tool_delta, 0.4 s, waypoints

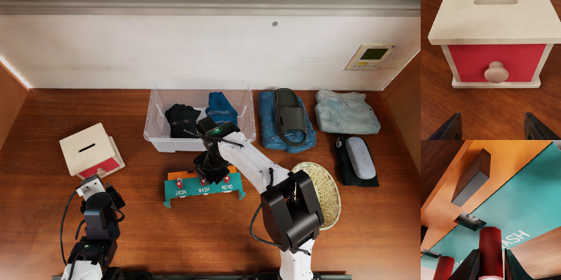R -14 734 242, -29 93 -21, 73 8 -68, 16. L -336 709 205, -46 48 75, 85 0 52, 46. Camera 820, 1 88 47, 100 -1 0

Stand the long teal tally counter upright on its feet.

R491513483525527493486 L499499500499500500499
